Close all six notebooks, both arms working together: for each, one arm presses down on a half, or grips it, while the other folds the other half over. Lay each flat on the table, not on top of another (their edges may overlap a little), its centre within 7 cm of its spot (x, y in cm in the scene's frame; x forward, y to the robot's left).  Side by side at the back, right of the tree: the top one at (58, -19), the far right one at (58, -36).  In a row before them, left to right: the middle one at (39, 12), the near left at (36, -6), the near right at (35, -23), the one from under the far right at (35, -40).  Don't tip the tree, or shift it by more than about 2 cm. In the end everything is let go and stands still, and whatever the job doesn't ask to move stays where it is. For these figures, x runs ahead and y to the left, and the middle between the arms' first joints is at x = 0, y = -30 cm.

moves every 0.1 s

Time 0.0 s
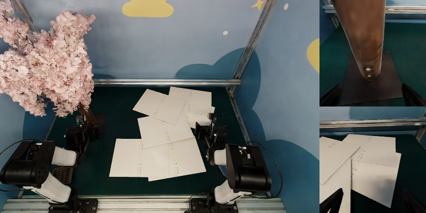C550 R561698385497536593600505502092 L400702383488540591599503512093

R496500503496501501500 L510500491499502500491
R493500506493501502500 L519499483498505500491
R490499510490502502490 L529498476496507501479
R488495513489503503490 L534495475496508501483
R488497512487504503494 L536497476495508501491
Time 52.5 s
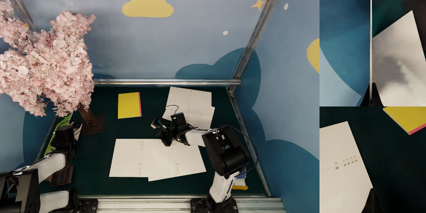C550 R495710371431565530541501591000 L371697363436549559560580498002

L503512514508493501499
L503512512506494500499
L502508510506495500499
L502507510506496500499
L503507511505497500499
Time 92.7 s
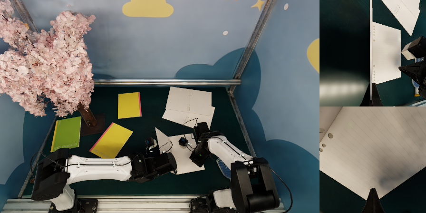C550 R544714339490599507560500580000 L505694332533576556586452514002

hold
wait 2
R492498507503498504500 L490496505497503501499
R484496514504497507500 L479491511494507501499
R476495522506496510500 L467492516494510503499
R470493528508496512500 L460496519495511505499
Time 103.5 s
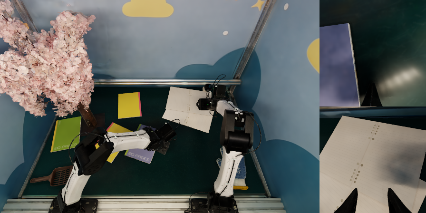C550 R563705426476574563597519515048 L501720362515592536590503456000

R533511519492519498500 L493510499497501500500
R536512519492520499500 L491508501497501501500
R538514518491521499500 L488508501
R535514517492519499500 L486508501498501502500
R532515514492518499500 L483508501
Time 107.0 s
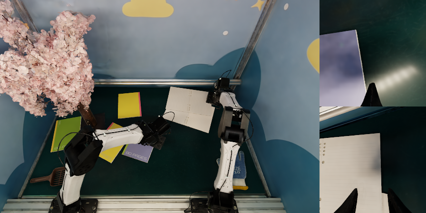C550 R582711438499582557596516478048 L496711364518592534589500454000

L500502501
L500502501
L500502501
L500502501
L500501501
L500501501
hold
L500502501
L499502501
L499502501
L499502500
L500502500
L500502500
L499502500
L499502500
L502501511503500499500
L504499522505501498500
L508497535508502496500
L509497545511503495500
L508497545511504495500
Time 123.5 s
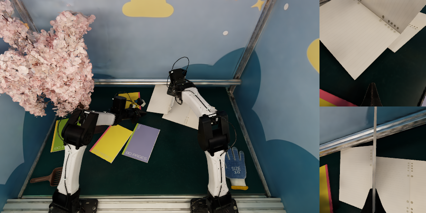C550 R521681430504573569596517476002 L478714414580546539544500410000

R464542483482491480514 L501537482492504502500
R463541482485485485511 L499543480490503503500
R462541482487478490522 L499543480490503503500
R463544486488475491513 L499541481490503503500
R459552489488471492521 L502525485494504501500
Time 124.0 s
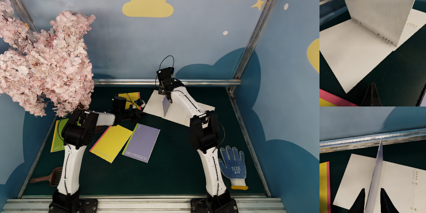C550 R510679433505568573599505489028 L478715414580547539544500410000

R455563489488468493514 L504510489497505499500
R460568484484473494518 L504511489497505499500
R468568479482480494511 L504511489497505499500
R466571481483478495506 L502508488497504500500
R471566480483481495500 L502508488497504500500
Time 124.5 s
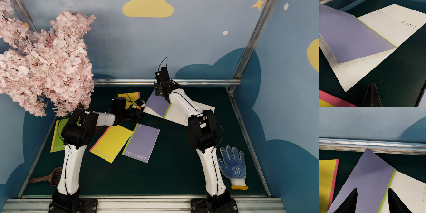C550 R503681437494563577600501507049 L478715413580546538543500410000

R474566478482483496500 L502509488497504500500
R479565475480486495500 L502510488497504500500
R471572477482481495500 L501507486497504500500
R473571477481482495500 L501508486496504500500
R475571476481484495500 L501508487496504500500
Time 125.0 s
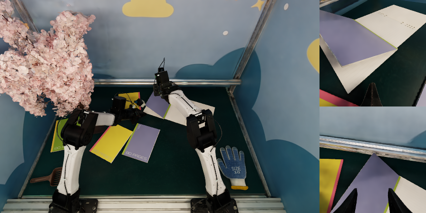C550 R500684439488561578599499516049 L478713413580546538543500410000

R479568473480486495500 L501509488496504500500
R472573475482481496500 L495509479496504500500
R473571475482482496500 L495509479496504500500
R475571474481484496500 L496509482496504500500
R480568472480487495500 L500507489498504500500
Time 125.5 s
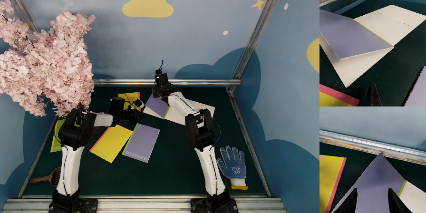C550 R497687440483560578597498523049 L476713411580546538543499410000

R482564472480489496500 L501509490497504500500
R473573474482482496500 L495507481497503500500
R474573474481482496500 L495507481497503500500
R478569474482485495500 L496507484497503500500
R479565476483488496500 L493500483499503499500
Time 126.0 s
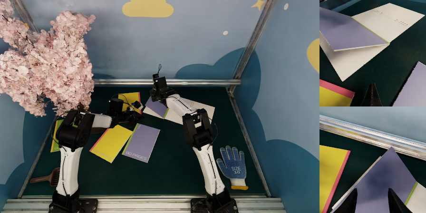C550 R493695439477563574595497531049 L475713407580547536542498409000

R477563479486490497500 L486499474
R476567480486491498500 L479495464
R477570480486492497500 L476491462
R482560479486493497500 L485494472
R482547474486493498500 L485496471500503499500
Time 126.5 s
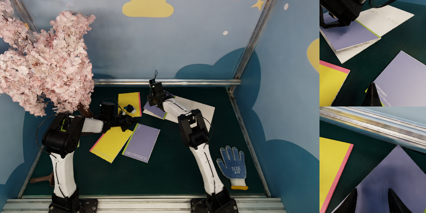C550 R488706439475564573594497534049 L466708397580547537543499410000

R481536470487494498500 L484500468499503500500
R483534470487494498500 L486504470498503500500
R481532462486495498500 L490504477498503500500
R481526457487496498500 L494506483498503499500
R485522461488496498500 L496510484497503500500
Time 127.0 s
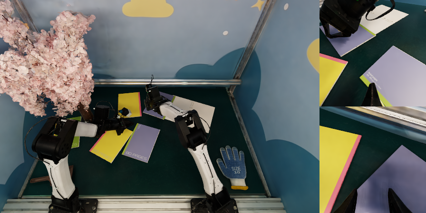C550 R483712433475567570593497537049 L461706390580546537542499409000

R486508464489496499500 L498510487497503500500
R488496469492497500500 L501508491498503500500
R491494469492498500500 L501508491497503499500
R493496470491497499500 L501508491497503499500
R493501472490497499500 L501508491497503499500
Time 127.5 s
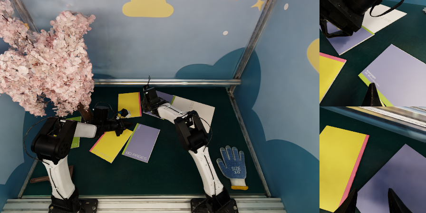C550 R480706429474565571593497537049 L461707389581546536541499409000

R495506473489497499500 L501508493497502500500
R498510473488497498500 L501507495
R498510472488497497500 L500506497
R497509472488496497500 L500506497
R497510471488496497500 L500506497
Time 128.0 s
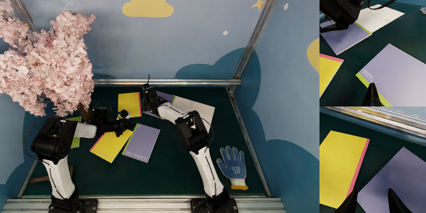C550 R480702428474564572593497536049 L461707387582546535540499408000

R497513472487496497500 L500506498
R498517473487496497500 L500505499
R498519474487496497500 L500504499
R498520475487496497500 L500504500
R498518475487496497500 L500503500
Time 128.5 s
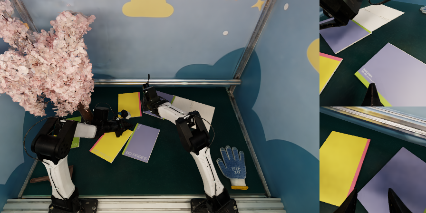C550 R480702427474564572593498536049 L461708387582547534540498408000

R497517475487496497500 L500503500
R497517477488496497500
R499516480489497497500
R502515485491498497500
R504512490493499497500
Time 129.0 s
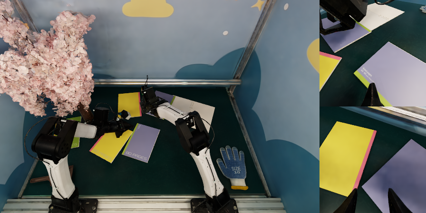C550 R478704422472570566592500539049 L461708387581547534540497408000

R504508494496500498500
R503504498
R502501500
R502500501
R501499502
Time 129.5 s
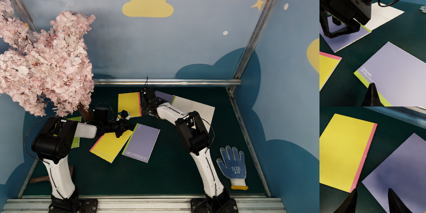C550 R479706420473573563592500540049 L461708387581547534540497408000

R501499502
R500498502
R500498502
R500498502
R500498502
R500498502
R500498502
R500498501
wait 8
R512500498497502500500 L507499505500499500500
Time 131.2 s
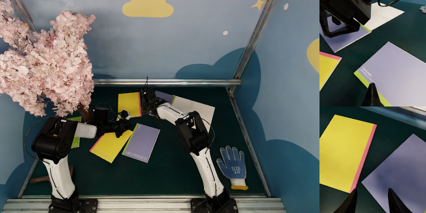C550 R479706420473572564592500539049 L461708387581547534540497408000

R523500496494504500500 L514498509500498501500
R535500492491506501500 L521496516500496501500
R545501491488508501500 L527494519500494501500
R546503488487508501500 L526494520499493501500
R544507486485508501500 L524495522499492501500
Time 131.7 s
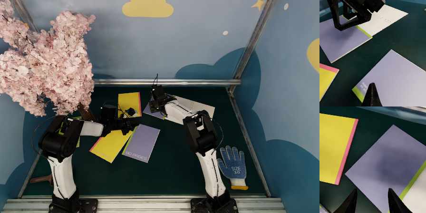C550 R494703420479576561595503530049 L470708391580548536542498409000

R542510483484507501500 L523496523499491501500
R540512481484507501500 L522497522498491501500
R542512480483507501500 L523499521498492502500
R542512480483507501500 L524499521497492502500
R541511481484507502500 L523500520497492502500
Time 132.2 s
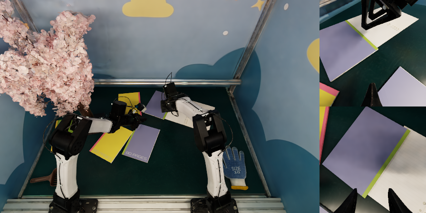C550 R511703417485584552598507518049 L480707399577550540547500412000

R541512480483507502500 L522502519496491502500
R542513479483507502500 L522503519496491502500
R539512479483507502500 L522503519496491502500
R540511479483507502500 L523503519497491502500
R540510479483507502500 L523503519497491502500
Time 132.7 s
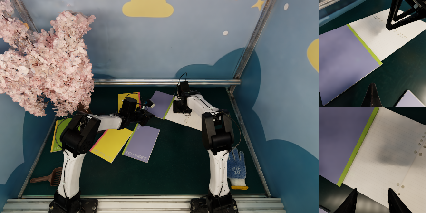C550 R529706412489591540599510505049 L491707406573552545552499415000

R538508480484507503500 L522504519497492502500
R538507482485507503500 L522505519497492502500
R538506483485507503500 L522506519497492502500
R536506484485506503500 L521506518497492502500
R537509483484506503500 L522506517496492502500
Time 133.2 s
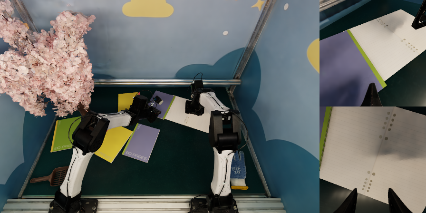C550 R546705409492595530599511491049 L501709413569554548557500418000

R538515481483506503500 L522507517496491503500
R537521479481505503500 L521507517496491503500
R535527478480505503500 L521508516497492503500
R531528478480504503500 L518510514496492502500
R525526479482503504500 L514510513497493502500
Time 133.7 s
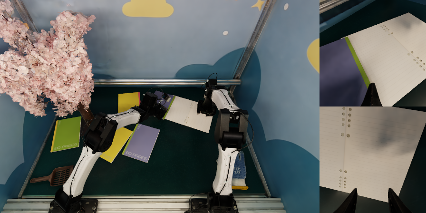C550 R563707406494598519597510478049 L512710419565556552562500421000

R519523481484501504500 L511509510497493502500
R512520483486500504500 L507506508497494502500
R509520484487500504500 L506504507497495501500
R506519485488500504500 L506503506498495501500
R506520486488500504500 L505504506498496501500
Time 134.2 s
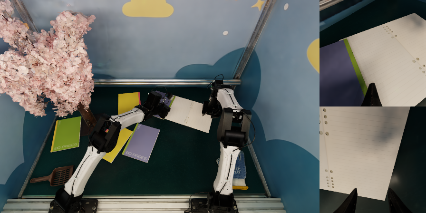C550 R570708404494599513596510473049 L515712422562558553565500424000

R506519487488500504500 L505505504498496501500
R505519488489499504500 L505505503498496501500
R505519487489499504500 L505504503499496500500
R504519486489499504500 L506503504499496500500
R502518487490499504500 L504502504499497500500
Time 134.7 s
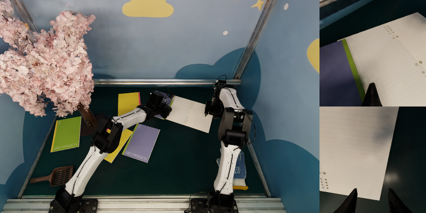C550 R573709403494599510595509471049 L517713423561559553566500425000

R499518488490499504500 L502501503499497500500
R497517489491498504500
R496517490491498504500
R496517490492498504500
R496517490492498504500
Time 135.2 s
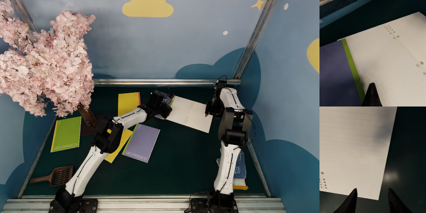C550 R574710403493599508595509471049 L517713424560559553566500425000

R496516490493499503500 L501499502
R498510492495499502500
R499503496
hold
hold
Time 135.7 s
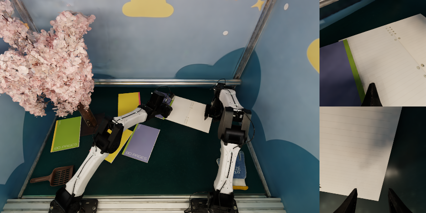C550 R573713400490599502595510472049 L517713424560559554568499426000

hold
hold
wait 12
R501506502 L505508497
R502514503499501500500 L509517494
R502518502 L509519495
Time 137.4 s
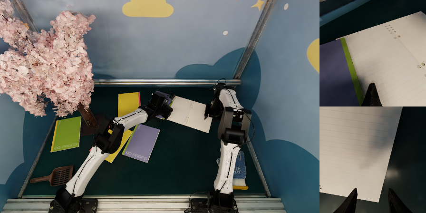C550 R573714401490599503595510472049 L519716423560560554567500426000

R501521500 L507518496
R500522497 L502512500
R500522494497501500500 L499507503
R499522491495501500500 L497515498498498501500
R499520492495501500500 L496522493496499502500
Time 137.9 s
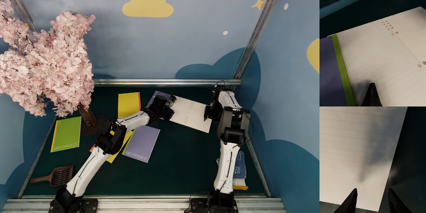C550 R573718402490599503595510472049 L521719422560559554567500426000

R495516495496501501500 L494529489493499504500
R491513497497500502500 L493536485492500506500
R488510498497500502500 L492542482490500507500
R487509499498500502500 L492547480489501508500
R485508499498500502500 L491551478488501508500
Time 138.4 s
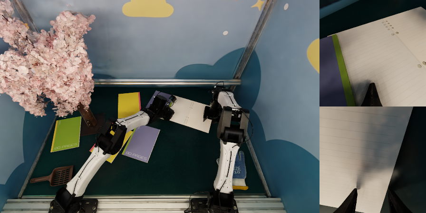C550 R572720402490599503595510472049 L521719422560559554567500426000

R484507501499500503500 L491550478488501508500
R485506502499500504500 L491550478488501508500
R487506502500500504500 L490550478488501508500
R487505503500500504500 L490550478488501508500
R486504503500500504500 L490550478488501508500
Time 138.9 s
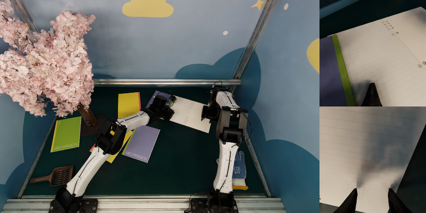C550 R569719403487599504595513473049 L521719422560559554567500426000

R485504503500499505500 L491550478488501508500
R487504503500499504500 L490550478488501508500
R490505502 L490550478488501508500
R492506500 L491550478488501508500
R493506499 L490550478488501508500
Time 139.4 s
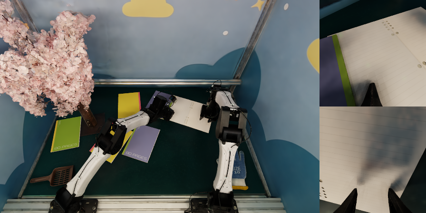C550 R567719404485599505595516474049 L521719422560559554567500426000

R493506499 L490550478488501508500
R494506499 L490550478488501509500
R494506499 L490550478488501509500
R496505499 L490550478488501508500
R497504499 L490550478488501509500
R497504499 L490549478488501509500
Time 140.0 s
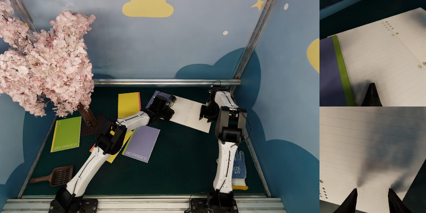C550 R566719404484599505595516474049 L521719423560558555567500426000

R497504499 L490549478487501509500
R497504499 L490549478487501509500
R498503498 L490547479488501508500
R497504498 L490547479488501508500
R501499498 L490547479488501508500
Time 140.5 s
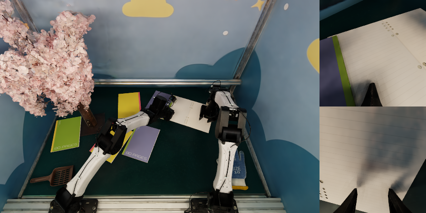C550 R566719404484599505595516473049 L521719423561558555567500426000

R504495497500500500500 L490547479487501509500
R508491497 L492534484490500507500
R511488497 L494521488493500505500
R510488497 L495520489493500505500
R517483493499501497500 L496511492495500503500
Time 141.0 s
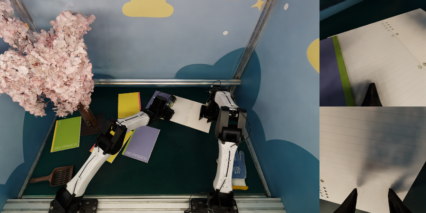C550 R566719404483599504595517473049 L521719423561558555567500426000

R523480491498502494500 L498504495497500502500
R528477490498502492500 L499498497498500501500
R530477491499502492500 L499495498499500501500
R526479493500502493500 L497492500
R521480495501501494500 L495490501
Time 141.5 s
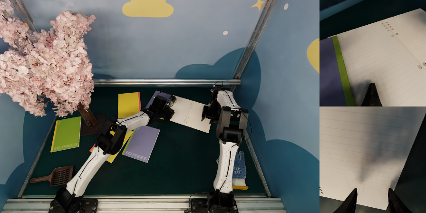C550 R569718401485599500595514471049 L521719423561558555567500426000

R517480498502500494500 L494488502
R516480499502500495500 L493485504
R515480500503500495500 L492483505
R515480500503500495500 L492481506
R513482500503500496500 L494479506
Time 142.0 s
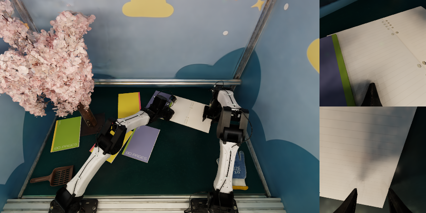C550 R571717400488599499595511470049 L520719422560560554567500426000

R510483501503500497500 L495479506
R506484503503500498500 L495479506
R502489503 L496479507
R499496501 L495479507
R498501499 L496479507
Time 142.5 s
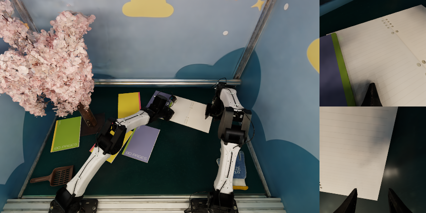C550 R574712401490600502595510471049 L520719422559561553567499426000

R498504499 L496479507
R498504499 L496480507
R499503499 L497480507
R499503499 L498480507503499499500
R499503499 L499481507503498499500
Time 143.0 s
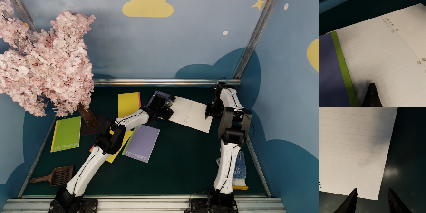C550 R574712401490600502595510471049 L519719422559563551566498425000

R499503499 L500481507504498498500
R499503499 L502481506504499497500
R500503499 L505481504505500497500
R500503499 L506482503504500497500
R500503499 L506486502504500497500
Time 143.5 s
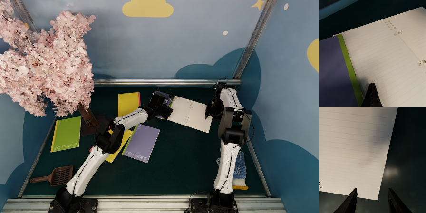C550 R574712401490600502595510471049 L518715423559562552567499426000

R500503499 L505491501503500498500
R500503499 L504497500
R500503499 L502502499
R500503499 L500504499
R500503499 L500504499
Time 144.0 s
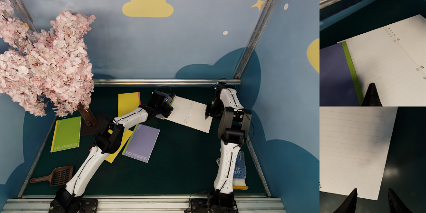C550 R574712401490600502595510471049 L519713424560559554567500426000

R500502500 L499505499
L499505498
L499505499
L500505499
L499505499
L499504499
R499510500 L502514495498499501500
R498519500 L504524492497499501500
R498522500 L504526492
R499520501 L504524494
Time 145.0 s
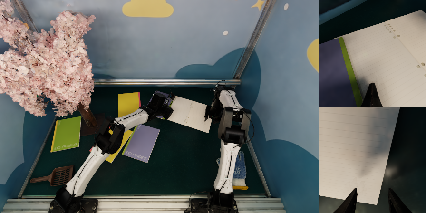C550 R574717400490600500595510471049 L519715423559560554567500426000

R499517502 L503522497
R499517501500500500500 L501523498
R499515500 L499532494496499502500
R499513500 L497540489493500504500
R494508501500500501500 L497545485491501505500
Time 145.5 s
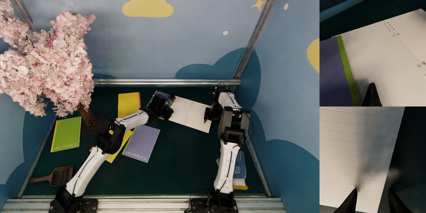C550 R574720400490600500595510471049 L519717422559560554568500426000

R490507502500500502500 L497548483490501506500
R487506503 L496552481489501507500
R485506504500499502500 L495554480489501507500
R483506505500499503500 L495555481489501507500
R482505507501498504500 L495555481488501507500
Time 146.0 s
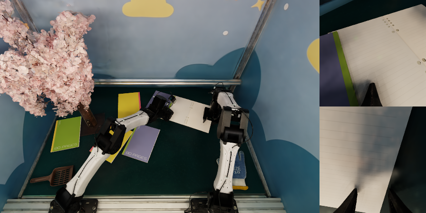C550 R572720400491600500595509471049 L519719421559561553567500426000

R482504508502499505500 L494555480488501507500
R483504508503499506500 L494554481488501507500
R483503509503499506500 L494554480488501507500
R480502509503498507500 L495554480488501507500
R478502510504498508500 L494554481488501507500
R478502510504498508500 L495554481488501507500
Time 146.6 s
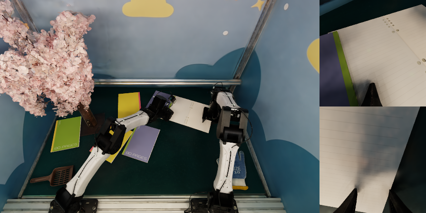C550 R571720401490600501595509471049 L519719421559561553568499426000

R478502510504498508500 L494553481489501507500
R478502510504498508500 L494553481489501507500
R478502510504498508500 L494553481489502508500
R478502510504498508500 L494553481489502508500
R478502510504498508500 L494553481489502508500
R478502510504498508500 L494553481489502508500
R478502510504498508500 L494553481489502508500
R478500511504498508500 L494553481489502508500
R478499513505498507500 L494553481489502508500
R478496513505498507500 L494553481489502508500
R478494513505498507500 L494553481489502508500
R478493513505498507500 L494553481489502508500
R478491513505498507500 L494553481489502508500
R478491513508498507500 L494553481489502508500
R478490513511498506500 L494553481489502508500
R478490513513498505500 L494553481489502508500
R478489513515498504500 L494553481489502508500
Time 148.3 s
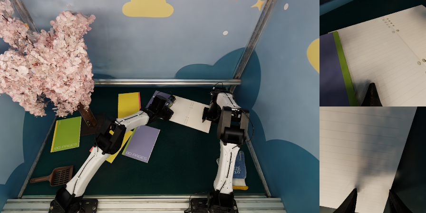C550 R571720401491599505595510471049 L519719421559561553568499426000

R478488513515497504500 L494553481489502508500
R478488513515497504500 L494553481489502508500
R478488513515497504500 L494553481489502508500
R478487513515497503500 L494553481489502508500
R478487513516497503500 L494553481489502508500
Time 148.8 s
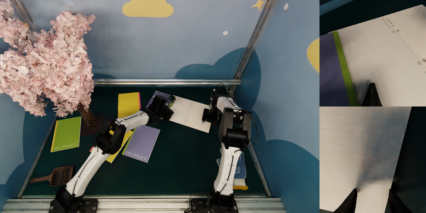C550 R571720401494598516595511472049 L519719421559561553568499426000

R478486513516497503500 L494553481489502508500
R478486513516497503500 L494553481489502508500
R478485513515497503500 L494553481489502508500
R476483515513501506500 L494553481489502508500
R475481517511506509500 L494553481489502508500
